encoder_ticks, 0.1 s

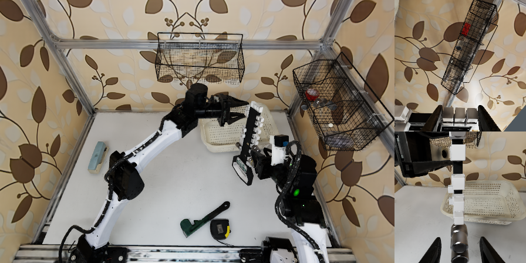R joints -5 39 41 -19 -24 2, 281 -261 283, 90 34 -29, 30 -94 -17, 46. L joints -42 138 140 -10 41 -108, 416 -213 352, 11 -99 -8, 38 -3 93, 40. Camera -116 -59 889, 63 1 -78, 1 -100 -1
1987,2495,2509,1833,1771,2075,46,1576,3614,3637,1940,2520,824,40

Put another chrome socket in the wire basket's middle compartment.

2000,2490,2490,1883,1775,2073,46,1576,3614,3637,1940,2520,824,0
